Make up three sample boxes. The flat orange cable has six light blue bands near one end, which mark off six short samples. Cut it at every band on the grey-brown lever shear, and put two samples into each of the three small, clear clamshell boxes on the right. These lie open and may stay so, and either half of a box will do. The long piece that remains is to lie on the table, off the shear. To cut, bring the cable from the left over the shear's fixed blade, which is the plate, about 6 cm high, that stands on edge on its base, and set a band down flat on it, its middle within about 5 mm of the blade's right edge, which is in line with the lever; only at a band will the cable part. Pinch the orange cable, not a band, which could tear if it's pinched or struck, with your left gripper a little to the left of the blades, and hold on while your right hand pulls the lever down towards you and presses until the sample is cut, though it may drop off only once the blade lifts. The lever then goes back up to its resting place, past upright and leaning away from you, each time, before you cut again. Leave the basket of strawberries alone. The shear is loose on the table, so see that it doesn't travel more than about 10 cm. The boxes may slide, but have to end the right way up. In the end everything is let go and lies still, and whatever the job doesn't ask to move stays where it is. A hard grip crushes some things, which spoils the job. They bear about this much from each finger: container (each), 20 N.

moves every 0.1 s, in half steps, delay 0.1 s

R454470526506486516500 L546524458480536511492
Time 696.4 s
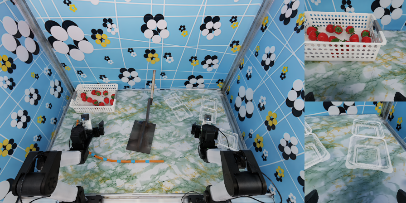C551 R572703370524543587597491477093 L410698375503533594600496498094

R407440552514474530500 L590546414462570523492
R373398581525464539500 L611538388458590528487
R353366597536460543500 L615526381462594530491
R353372597538458544494 L614524383464592528487
R352392595535456545494 L610516386466592529492
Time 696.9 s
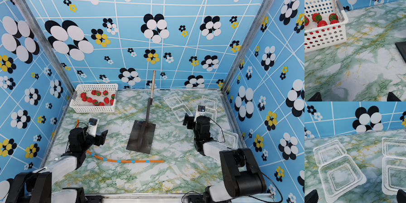C551 R552686385499531595599512497091 L426701359534552579590506457074

R348418595533454546490 L606500397471590527488
R344422593533452546493 L602492400476588527491
R342414593535452547490 L600506401478588528491
R343406591537454546493 L597520402480586528495
R358412582535458541492 L595542403478584528494
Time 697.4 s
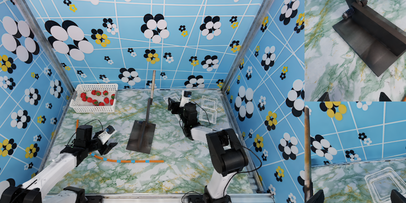C551 R527677403470514594591533524077 L445700345556567549558511419058

R372426574530462536495 L593556402476584527500
R409446553522472526500 L584554412477576523495
R436462539516482518500 L578544422480568518500
R463474515511490511500 L559524447487548510500
R475478507508494506500 L545512465490534504500
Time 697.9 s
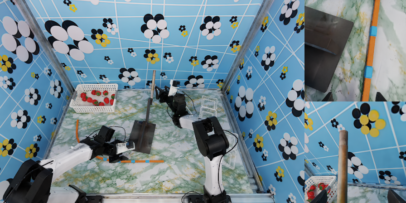C551 R508669417453495588579543544071 L462711329557582509512503401051

R484484502507496505500 L526500480494520500500
R486486503507496503500 L516492487496512498500
R486486503507496503500 L511490489497508497500
R486488503506496502500 L509490489497508497500
R488490502 L508490490497506497500
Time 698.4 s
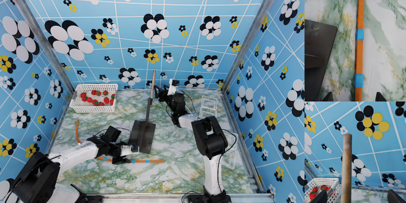C551 R507668417452492588578543546071 L466713327555583503503501400051

R492494499 L508490490497506497500
R496498498 L508490492497506497500
L506490496
L503494497
hold
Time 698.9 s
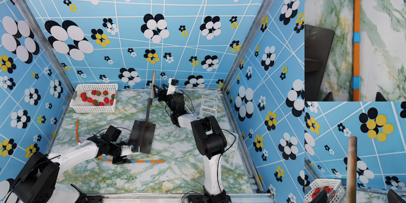C551 R505667417451491587577543548071 L467712326556583500501500400051

hold
hold
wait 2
L530516512505496498494
L559532525509492493494
L574552520507494494492
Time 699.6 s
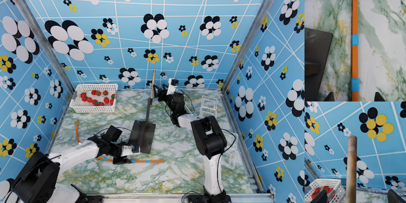C551 R505667417451491587577543548071 L469712325557582499499500400047

L570564518505494498495
L537566509501492503500
L509564504500492506500
L494542508502490505494
L489530506502492505494
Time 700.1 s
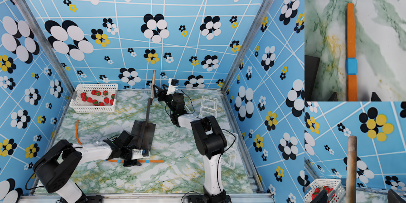C551 R505667417451491587577543548071 L479723325558581497496499400040

L491518507503492503492
L491516505503492503495
L488518504500492504492
L487518501500494506494
L490514502500494506492
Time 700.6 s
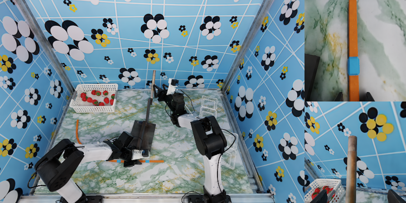C551 R505667417451491587577543548071 L479725325558581499498500400025

L491512501500496506495
L490512498498496506485
L491512496498498506487
L490512494496500505495
L490512492496500505500
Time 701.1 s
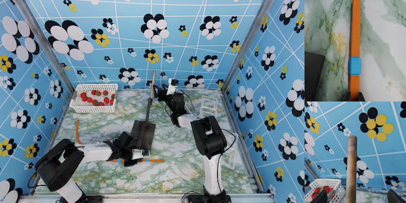C551 R505667417451491587577543548071 L479725326558581501499502400010

L490512492496500505500
L490512492496500505500
L490512492496500505500
L490512492496500505500
L489512491496500505500
L490512492496500505500
L490512492496500505500
L489512491496500505500
L482492480491502507500
L476472470486504507500
L477438473487506495500
L484404480491510481500
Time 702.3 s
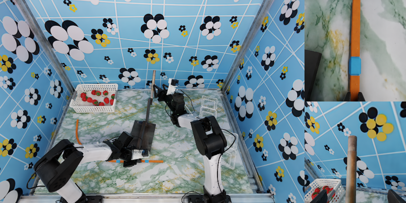C551 R505667417451491587577543548071 L478724324556583498499498400010

L489370500498514458500
L490352513501516440500
L484358532504516439500
L482370542505518441500
L481392566507520451500
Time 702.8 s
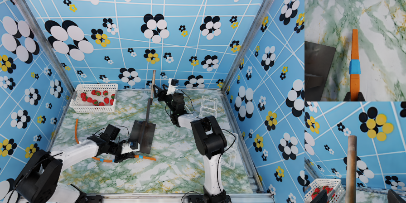C551 R505667417451491587577543548071 L471708328571570496500495400010

L480412585509518458500
L491440600506516466500
L502456605506514470500
L521468595506512474500
L530474588507510477500
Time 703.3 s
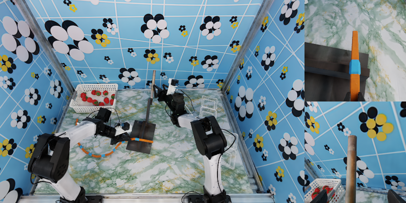C551 R505667417451491587577543548071 L467701349581559495497495400010

L529472562507510479500
L523470544508508482500
L517464522507508483500
L512460512506506485500
L510460506506506485500
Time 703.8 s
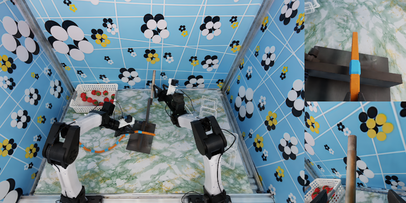C551 R505667417451491587577543548071 L470703360583556494496496400010

L511462505506506485500
L511462505506506485500
L509462504506506485500
L509466504505506487500
L506474502504504491500
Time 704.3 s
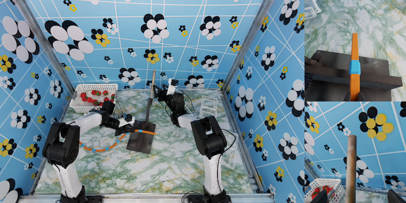C551 R505667417451491587577543548071 L471700360584553493494497400010

L502484501502502494500
L498492499
L497496501
L497496501
hold
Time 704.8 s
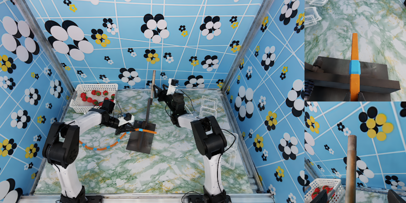C551 R505667417451491587577543548071 L471698360586550493492498400011

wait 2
R483504515498502499500 L502516505504500500500
R465508527494504498500 L505536509507500499500
R451502551 L505550504
R448496567 L503564497499500502500
R463488569500502500488 L503566493
R477488562500504500488 L503562493492500503500
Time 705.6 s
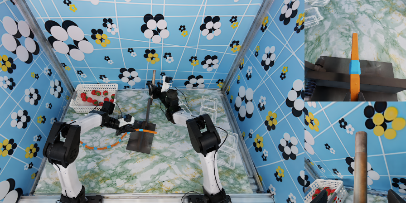C551 R497667424450492586576544548068 L472701361587550495492503400011

R489490543500504500470 L502552490492500503500
R494490530502504501476 L502544490492500503500
R498492516502504501488 L502538490492500503500
R499492513 L502534490492500503500
R501492509 L501534487492500503500
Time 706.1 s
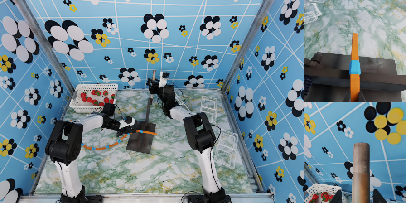C551 R494666430450492586576544548037 L472705362587550495492503400011

R501492509 L501532487492500503500
R501490509 L501532487492500503500
R499490508 L501528492492500503500
R500492506 L500516496
R500496504 L501506498
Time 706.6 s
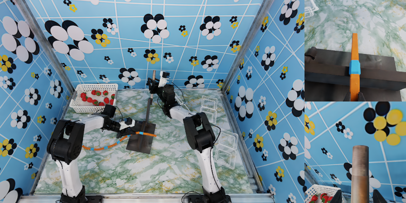C551 R494665431451492587576544547037 L471709361586550493492500400011

hold
hold
hold
hold
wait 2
R500498500500500500472 L500504500
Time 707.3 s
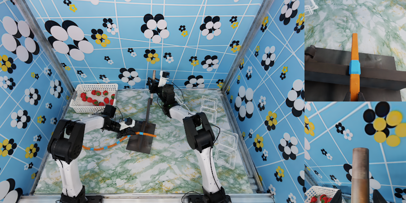C551 R494665431452491587577544547037 L471709360586550493493499400011

R500498500500500500472 L500508500
R481434477523490501486 L503508499
R459370453546478504493 L504508500
R441326419563468500493 L504506500
R423282383581458497493 L504504502
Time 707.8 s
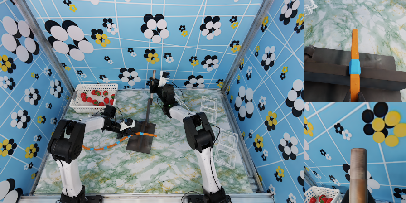C551 R494665431452491587577544546016 L472710360586550493492499400011

R421282367584456490490 L502504501
R419282351585454483490
R415288328586450475490
R415300313584448464490
R413332297578444452490
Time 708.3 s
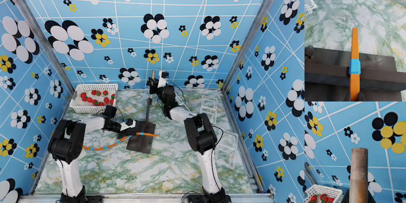C551 R493658424449487585579533552016 L472710360586551493493499400011

R412370290572442441490
R415418283564442429490
R418468282555444421490
R423496279562444419490
R430520283568442420490
